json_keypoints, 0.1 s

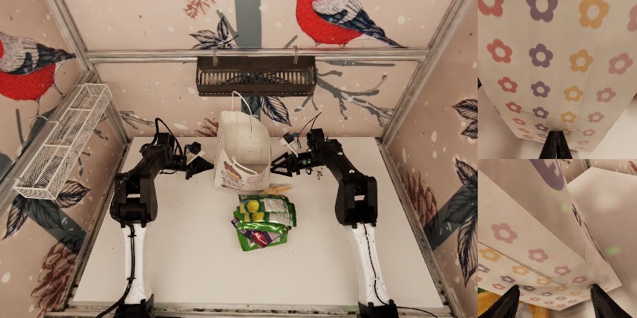R 519 -77 96, -6 97 -25, 83 -9 -55, 72. L 525 162 92, 12 -94 -32, -99 -11 -6, 3. Camera -120 22 909, 64 3 -77, 2 -100 -2
{"right": {"points": [525.6, -192.7, 126.8, 480.6, -72.5, 121.5, 556.6, -81.1, 71.1]}, "left": {"points": [509.9, 275.1, 130.0, 513.2, 161.0, 91.2, 536.0, 163.5, 92.6]}}

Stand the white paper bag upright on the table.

{"right": {"points": [521.8, -161.9, 131.2, 468.8, -44.9, 127.2, 546.8, -47.0, 79.3]}, "left": {"points": [503.8, 250.3, 119.5, 497.0, 133.9, 88.5, 520.4, 134.9, 88.5]}}
